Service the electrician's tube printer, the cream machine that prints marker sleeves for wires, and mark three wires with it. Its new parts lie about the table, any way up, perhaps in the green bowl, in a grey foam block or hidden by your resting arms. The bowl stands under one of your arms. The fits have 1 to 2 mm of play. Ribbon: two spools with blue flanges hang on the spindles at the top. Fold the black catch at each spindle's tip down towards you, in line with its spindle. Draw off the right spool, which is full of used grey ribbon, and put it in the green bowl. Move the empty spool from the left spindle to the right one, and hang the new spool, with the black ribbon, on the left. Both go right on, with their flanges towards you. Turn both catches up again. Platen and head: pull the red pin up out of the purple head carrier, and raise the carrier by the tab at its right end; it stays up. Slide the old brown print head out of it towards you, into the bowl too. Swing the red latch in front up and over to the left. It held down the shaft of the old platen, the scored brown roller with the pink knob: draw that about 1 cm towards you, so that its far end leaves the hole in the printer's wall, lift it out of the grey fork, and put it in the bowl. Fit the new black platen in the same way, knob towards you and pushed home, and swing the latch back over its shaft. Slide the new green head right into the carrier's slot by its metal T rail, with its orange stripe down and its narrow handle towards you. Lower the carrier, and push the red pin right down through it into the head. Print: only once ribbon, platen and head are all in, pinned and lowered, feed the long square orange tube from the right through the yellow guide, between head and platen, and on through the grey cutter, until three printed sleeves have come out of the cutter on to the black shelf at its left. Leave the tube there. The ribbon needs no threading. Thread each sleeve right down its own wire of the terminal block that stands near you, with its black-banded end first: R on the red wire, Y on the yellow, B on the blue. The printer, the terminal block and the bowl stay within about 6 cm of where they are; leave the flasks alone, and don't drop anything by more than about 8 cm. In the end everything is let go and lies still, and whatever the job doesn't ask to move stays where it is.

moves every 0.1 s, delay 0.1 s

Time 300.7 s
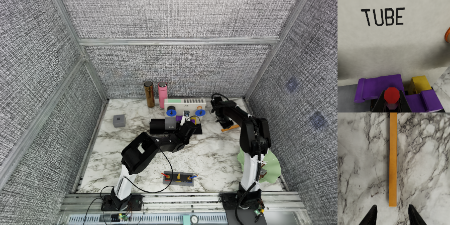C551 R588705390548586517531502405041 L517691393512532594599502487016

L498496500
L499496500
L499496500
L499497500
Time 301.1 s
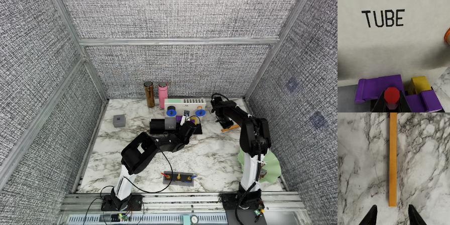C551 R588705390548586517531502405041 L517690393512532594599502487016

L499497500
L497501500500495499490
L496505501500492500490
L496508500500490500490
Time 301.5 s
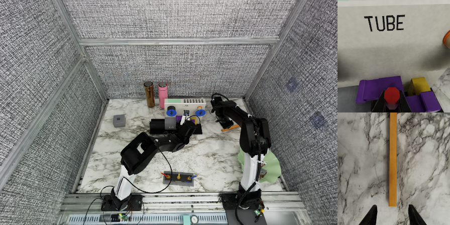C551 R588705390548586517531502405041 L517689393512531594599501487016

L496510500500488501490
L497514501500489502490
L499519501499490503490
L500521501498492503490
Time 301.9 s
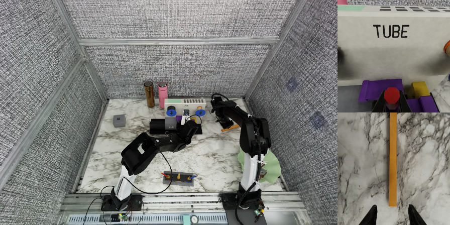C551 R588705390548586517531502405041 L516687393506529595600499494016

L500521501497494503490
L500521501497496503490
L500521501497497503490
L500522501497497504490
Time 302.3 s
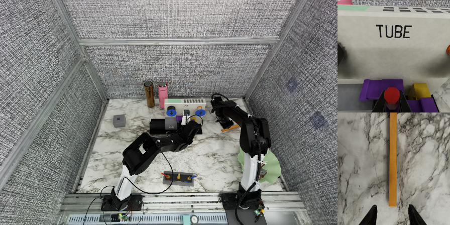C551 R588705390548586517531502405041 L516687393503529596600498497016

L500522501497497504490
L500520501497498504490
L500515501498499502490
L499507501
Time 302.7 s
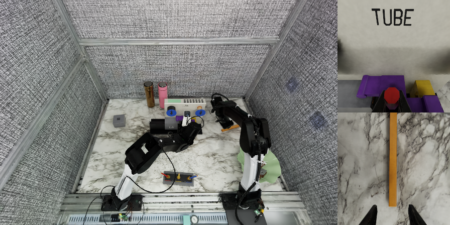C551 R588705390548586517531502405041 L516691393500531595600501500016

L499505500
L499505500
L500504500
L499504500
L500504500
L500504500
L500504500
L500504500
L500504500
L500504500
R502508504 L500504500499501501522
R505517507502500500500 L501504499499501501522
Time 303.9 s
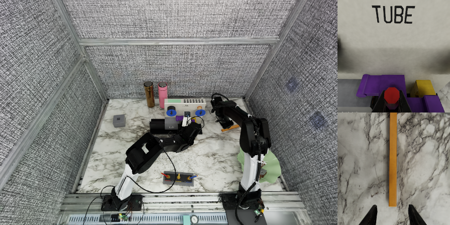C551 R588705390548586517531502405041 L516691393499530595600501501018

R508525508 L501503499499501501518
R509532506
R509533506498499500500
R509537504497499500500
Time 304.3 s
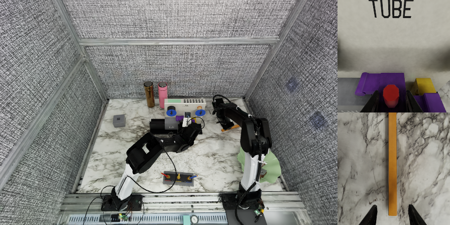C551 R591709390548586519530504405041 L517692393499531595600501500036

R506532502496499500500
R502525500496499500500
R499516501497499501500
R498514500497499501500
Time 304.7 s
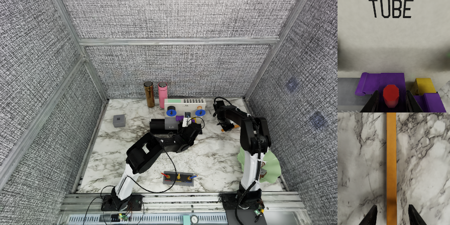C551 R593715391548586518529504404041 L517692393499531595600501500036

R498514499497498501500 L500497488
R498514499497499501500 L498495480
R498513499497499501500 L495494478499499500500
R498512499 L498492477
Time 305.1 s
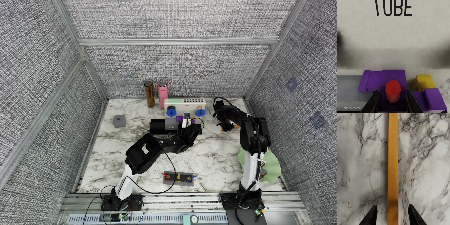C551 R593716391548586518530503405041 L516693390499532595600502500036

R498507500 L500490479
R498504501 L500489481
R498502501 L499481486504499497500
R498503501 L500468492507498493500
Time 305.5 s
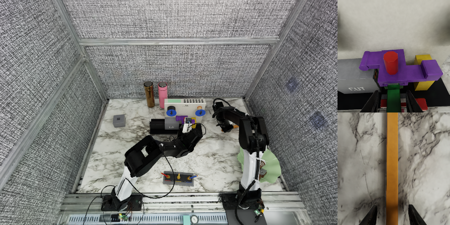C551 R593719391548586517530501405041 L516698383499538593600508498036

R499504500 L500462494508497491500
R499503500 L502459497509497490500
R499505499 L502460499509497490500
R499507498 L501464501509497490500
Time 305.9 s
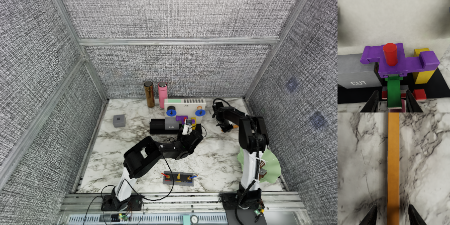C551 R593719392548586517531502405041 L516699381499539592599510497036

R499508498 L501465502508496491500
R499506498 L501464502509496490500
R499503499 L502464502509496490500
L503466503508497491500
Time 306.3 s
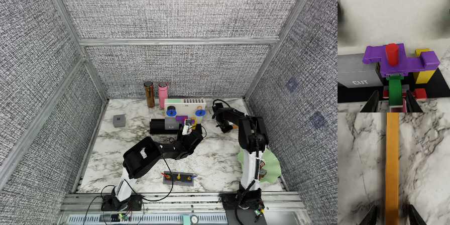C551 R593721391548586517531501405041 L515697380499538593600509498036

L503475503506498492500
L502486503504499495500
L503494502502500498500
L502498501
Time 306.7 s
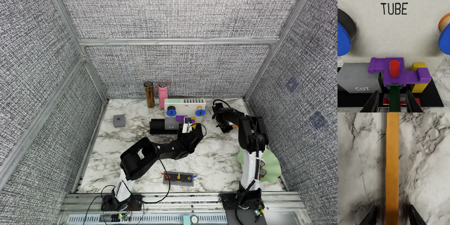C551 R593721391548586517531502405041 L516690381499532595600502500037

L502500501
L502500500
hold
hold
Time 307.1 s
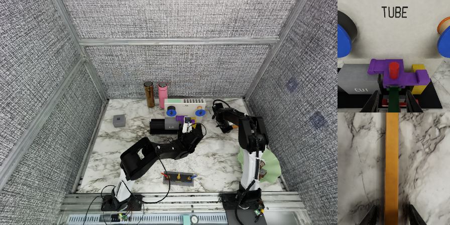C551 R593721391547586517531502405041 L516689381499531595600501501037

hold
L501502500
L501502500
L501502500
L501503500
L500503500
L500503500
R500499501500500500460 L500503499
R500500500500500500460 L500503500
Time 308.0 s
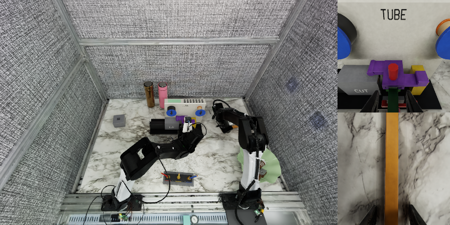C551 R593721391547586517531502405030 L516688381499531595600501500037

R499500500500500500480 L500503500
R499500500499500500485 L500503499
R500500500500500500485 L500503500
R499500500500500500485 L500503500
R500490497498500499490 L500503500
R500480495497500499490 L500503500
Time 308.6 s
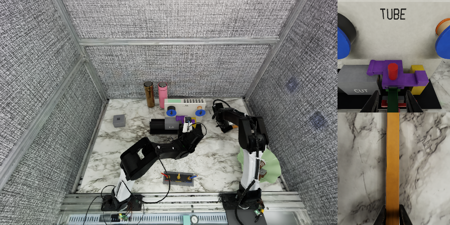C551 R593721391547586517531502405016 L516689381500531595600501500037

R500470497498500500490 L500502500
R499462503502500500490 L500502500
R500466506504500500490 L499502500
R500472505505500499490
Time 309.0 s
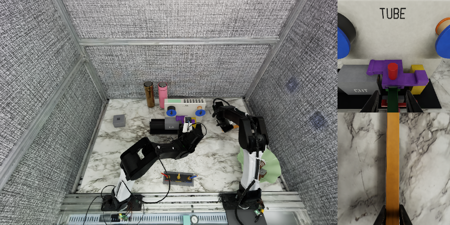C551 R593718390547587513531498405016 L516689381500531595600501500037

R501478504504500499490
R501481504504500499490
R501482505504500499490
R501482506505500499490
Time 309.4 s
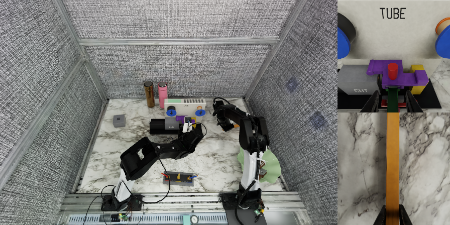C551 R593716389547587513531498405016 L516689381500531595600501500037

R500483506505500499490
R501487505504500499490
R501493503
R501499501
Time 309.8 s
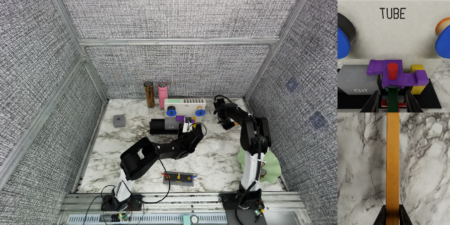C551 R592711391546587517531502405016 L516689381500531595600501500037

hold
hold
hold
hold
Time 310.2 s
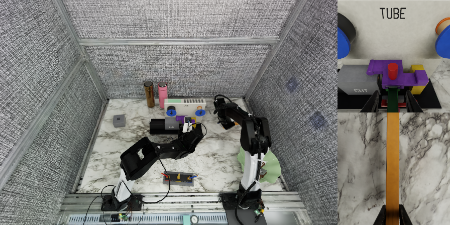C551 R593711391547587517531502405016 L516689381500531595600501500037

hold
hold
R500502500
R500502500
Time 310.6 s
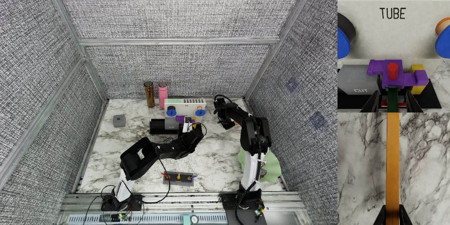C551 R593711391548586517531502405016 L516689381500531595600501500037

R500502500
R501501498500492500490 L505497488500507500500
R502500497500484500490 L511492477500513500500
R502498495500479500490 L516500470500518499500
R502492500502477501490 L521498471503519495500
R500491506503479502490 L521497478504516493500
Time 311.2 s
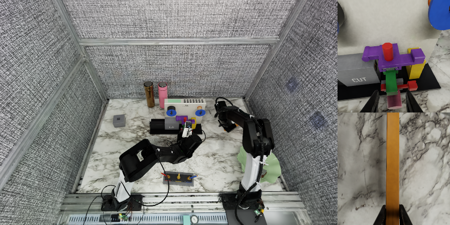C551 R594712388547586520542498409016 L517696374508536593599507489037

R498493507503479502490 L520503479504516493500
R497496506502478502490 L522507478504517493500
R497498504502479503490 L521510479504516494500
R497496504503477503490 L517504487503511495500
